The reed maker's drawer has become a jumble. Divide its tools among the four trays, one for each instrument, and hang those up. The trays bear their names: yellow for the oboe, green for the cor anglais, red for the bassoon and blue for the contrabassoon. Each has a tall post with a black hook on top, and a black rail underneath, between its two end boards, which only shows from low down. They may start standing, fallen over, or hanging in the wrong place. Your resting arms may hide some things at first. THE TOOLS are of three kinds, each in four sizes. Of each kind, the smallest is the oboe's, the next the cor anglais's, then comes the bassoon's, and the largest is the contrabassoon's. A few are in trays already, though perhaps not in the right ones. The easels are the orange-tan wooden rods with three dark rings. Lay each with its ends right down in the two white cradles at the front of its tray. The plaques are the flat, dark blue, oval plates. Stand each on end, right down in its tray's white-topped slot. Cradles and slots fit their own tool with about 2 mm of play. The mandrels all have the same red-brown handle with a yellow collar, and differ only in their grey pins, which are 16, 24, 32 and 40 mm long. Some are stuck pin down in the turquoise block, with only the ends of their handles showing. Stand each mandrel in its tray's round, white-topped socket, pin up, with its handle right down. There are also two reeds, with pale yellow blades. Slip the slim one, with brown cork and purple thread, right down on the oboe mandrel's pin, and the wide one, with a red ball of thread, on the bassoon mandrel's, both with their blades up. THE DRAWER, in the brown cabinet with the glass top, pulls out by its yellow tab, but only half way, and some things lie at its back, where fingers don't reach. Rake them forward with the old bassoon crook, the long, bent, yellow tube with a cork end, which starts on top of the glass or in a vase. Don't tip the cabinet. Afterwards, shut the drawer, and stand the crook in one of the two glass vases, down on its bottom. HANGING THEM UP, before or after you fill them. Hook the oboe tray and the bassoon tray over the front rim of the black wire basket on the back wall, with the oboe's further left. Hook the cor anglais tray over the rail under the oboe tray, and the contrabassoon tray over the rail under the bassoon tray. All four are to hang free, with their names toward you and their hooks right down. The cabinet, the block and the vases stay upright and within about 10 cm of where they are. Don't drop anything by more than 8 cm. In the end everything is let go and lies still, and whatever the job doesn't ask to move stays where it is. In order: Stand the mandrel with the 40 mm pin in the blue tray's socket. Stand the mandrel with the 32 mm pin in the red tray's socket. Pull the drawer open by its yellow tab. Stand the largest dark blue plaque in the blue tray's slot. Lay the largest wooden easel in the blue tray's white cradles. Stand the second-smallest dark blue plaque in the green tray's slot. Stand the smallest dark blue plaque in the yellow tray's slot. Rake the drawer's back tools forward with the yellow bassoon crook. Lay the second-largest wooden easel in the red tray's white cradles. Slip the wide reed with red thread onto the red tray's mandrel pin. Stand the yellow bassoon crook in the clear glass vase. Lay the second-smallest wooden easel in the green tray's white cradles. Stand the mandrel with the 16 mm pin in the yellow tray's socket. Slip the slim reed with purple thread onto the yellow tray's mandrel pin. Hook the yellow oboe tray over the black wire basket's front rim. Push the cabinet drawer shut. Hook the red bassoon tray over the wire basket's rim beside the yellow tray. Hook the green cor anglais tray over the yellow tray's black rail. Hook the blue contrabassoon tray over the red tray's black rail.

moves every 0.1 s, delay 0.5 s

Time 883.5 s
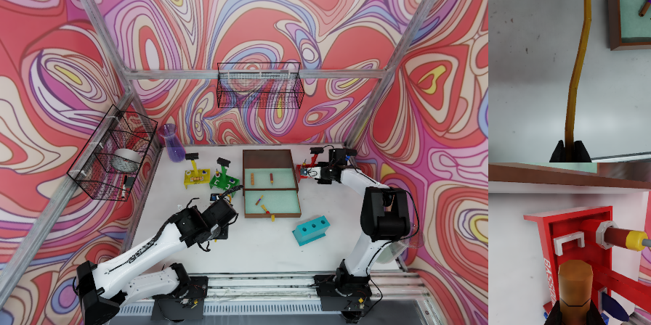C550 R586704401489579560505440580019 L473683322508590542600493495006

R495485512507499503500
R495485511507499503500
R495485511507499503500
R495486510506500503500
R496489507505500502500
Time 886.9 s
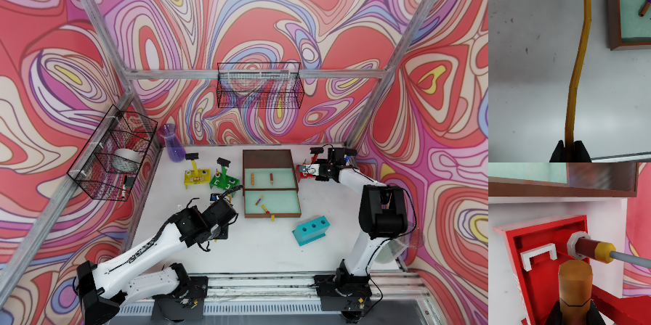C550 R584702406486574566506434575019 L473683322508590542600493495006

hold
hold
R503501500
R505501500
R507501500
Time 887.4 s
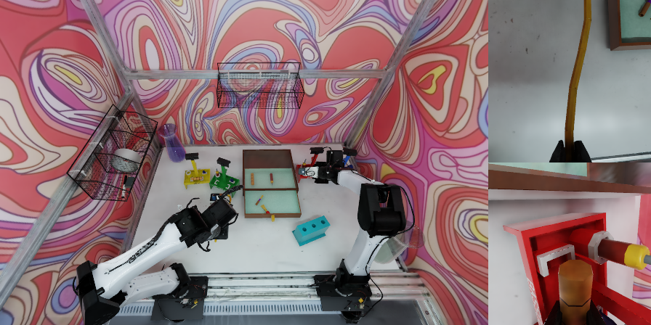C550 R585706405487576564506436577019 L473683322508590542600493495006

R508500500
R506500500
R506500500
R505501500
R504501500500500498500
R504502500500500494500
R504504500500501491500
R502505500501501486500
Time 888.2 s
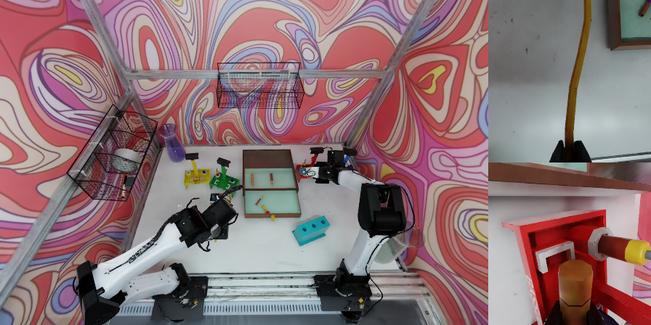C550 R585706406487575564506436576019 L473683322508590542600493495006

R503507500501502483500
R504505500501502486500
R504503500500501491500
R504502500500501495500
R503501500500500497500
R503501500
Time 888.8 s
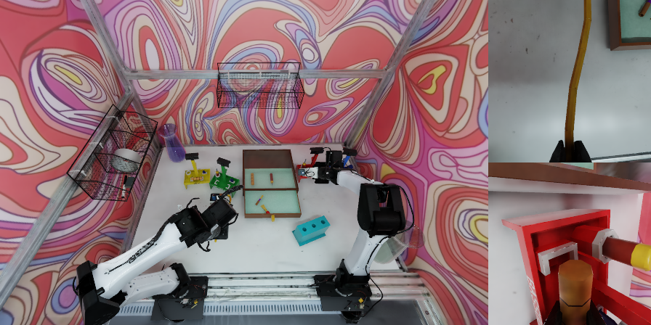C550 R585707406494576565500435576019 L473683322508590542600493495006

R503501500
R503501500
R503501500
R502500500
hold
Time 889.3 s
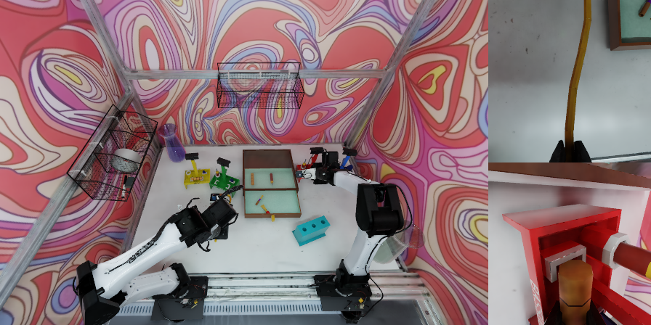C550 R585708406498576565496435576019 L473683322508590542600493495006

hold
hold
R500500500500501500514
R501500500500501500506
hold
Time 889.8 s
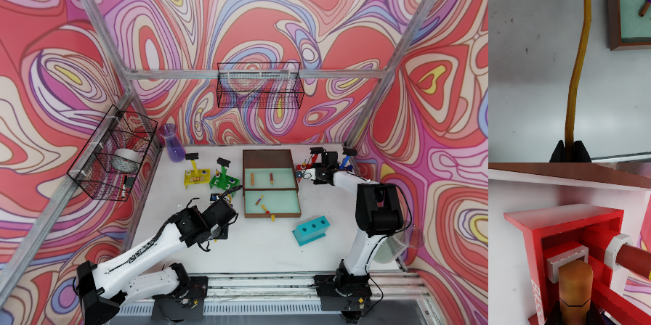C550 R585708406499576565495435576019 L473683322508590542600493495006

R498502497
R497502497
R497502497
R497501498
R497496496
R497491495
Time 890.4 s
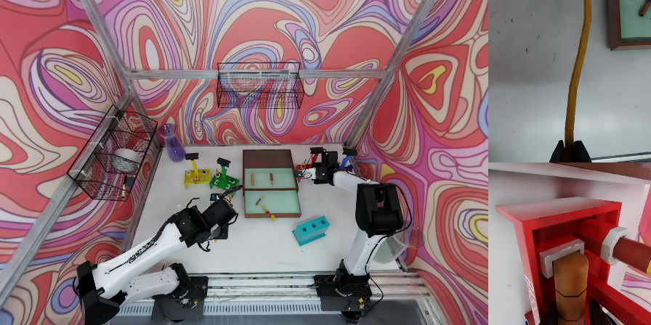C550 R587708406502575566495434575025 L473683322508590542600493495006

R498486493
R498482491
R499471483
R500461476
R500465480
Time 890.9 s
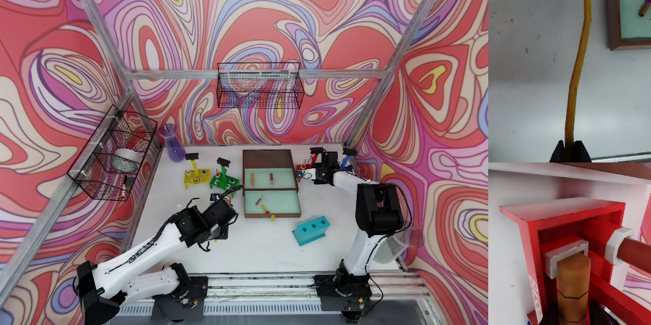C550 R587708406501576565495435576024 L473683322508590542600493495006

R500475488
R500489494
R500496496
R500495497
R500493499
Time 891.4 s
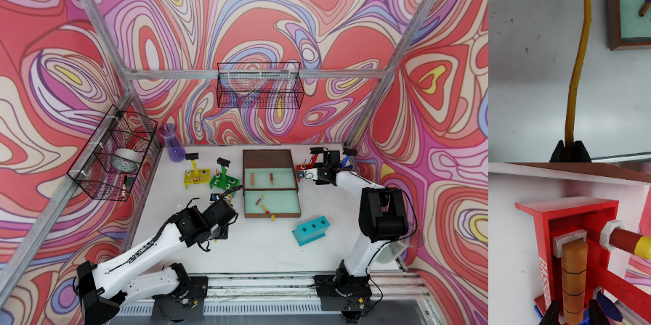C550 R586701401501576565495436576024 L473683322508590542600493495006

R500493499
R500493500
R500493500
R500494501
R500497501
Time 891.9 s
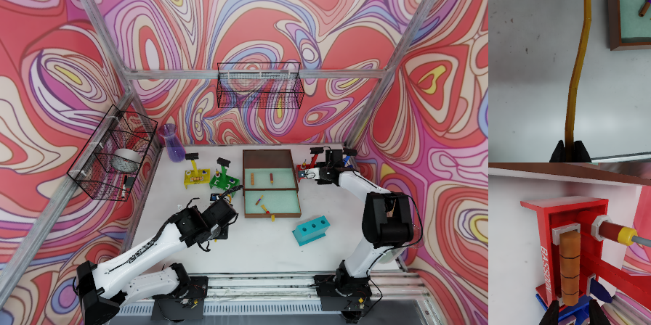C550 R586700399500577564495436577024 L473683322508590542600493495006

hold
hold
hold
R489495491497505501500
R478491482493510502500
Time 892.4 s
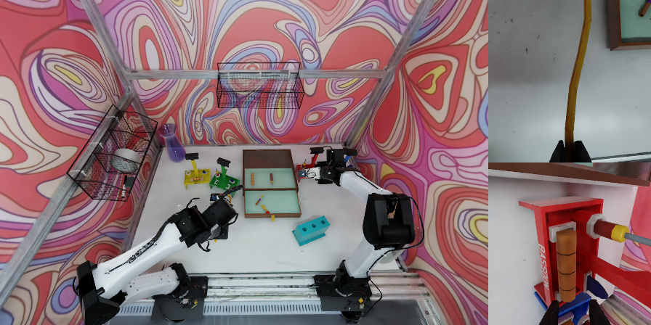C550 R586698399500576565496435576024 L473683322508590542600493495006

R477489480492512502500
R472486479491515502500
R475486478490520502500
R482490481491518501500
R480492478490520501500
R479495475488522501500
R484496480490518500500
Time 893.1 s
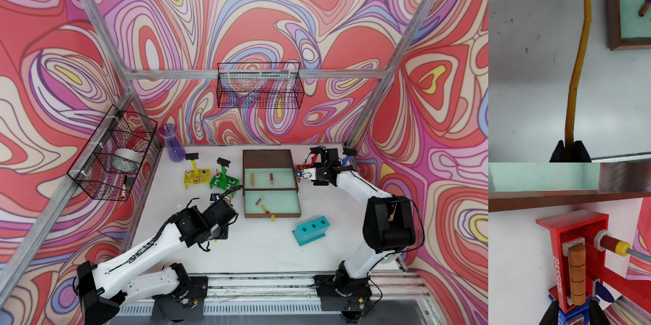C550 R577695393502581558504442581024 L473683322508590542600493495006

R479502479488519501500
R478510477485521500500
R484512482487518499500
R478511479487518499500
R477511476486521499500
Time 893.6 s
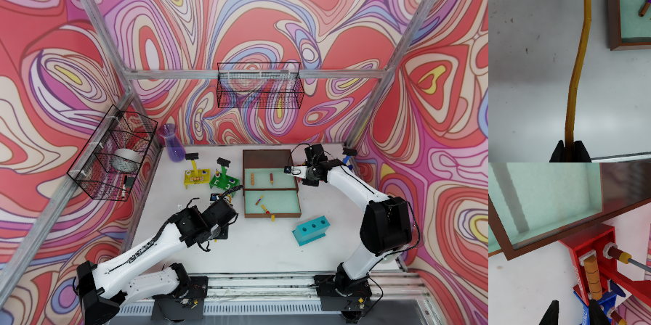C550 R566689387507586550520450584024 L473683322508590542600493495006

R484509483489517498500
R478513480487518499500
R478515476486520499500
R482513483488516498500
R477516478487516499500
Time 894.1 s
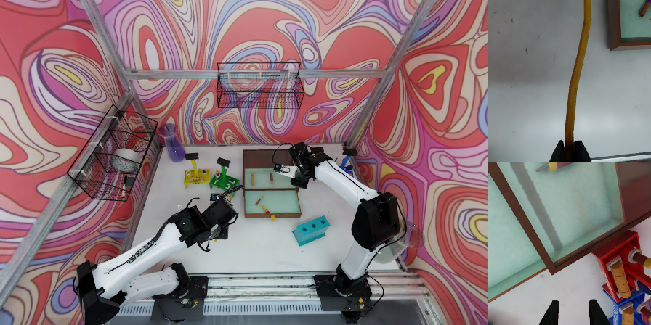C550 R557690381512593536539463584024 L473683322508590542600493495006

R474518475486518499500
R479516481488515499500
R475519478487516500500
R474522475485518500500
R479519480488515499500
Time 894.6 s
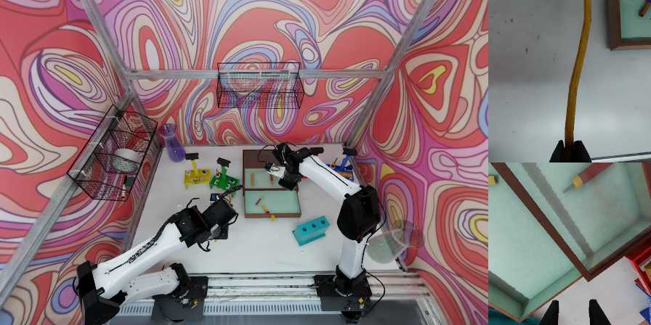C550 R546692374515597520557475578024 L473683322508590542600493495006

R475522476487515499500
R478522475487515499500
R477522478488515499500
R480522479488513499500
R484520481490511499500
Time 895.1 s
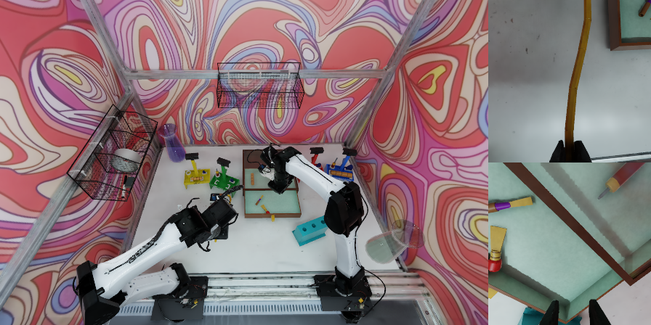C550 R536697370514599508570485570024 L473683322508590542600493495006

R488518484491509498500
R490516486492507498500
R491515488493505497500
R492515488494504497500
R493514489494504497500
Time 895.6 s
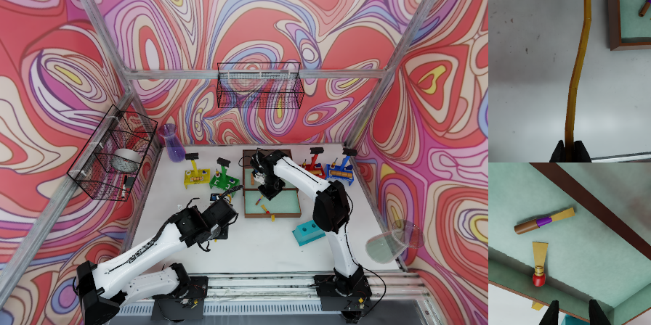C550 R528702363511599494581495559024 L473683322508590542600493495006

R493514489494503497500
R494515490494503497500
R496513491495502496500
R498511493496501496500
R499510494497500496500
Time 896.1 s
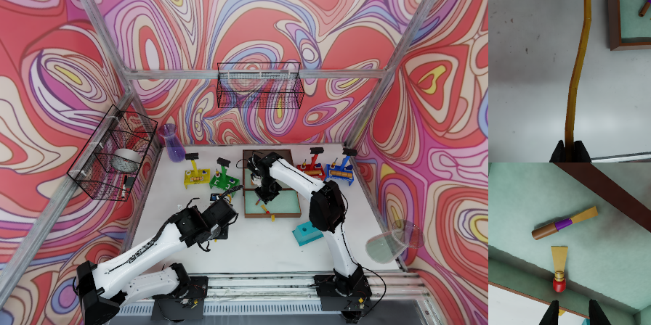C550 R524704360508599489585499553024 L473683322508590542600493495006

R500510495497500496500
R500510495497499496500
R500510495497499496500
R500508495497499496500
R501505497498499497500
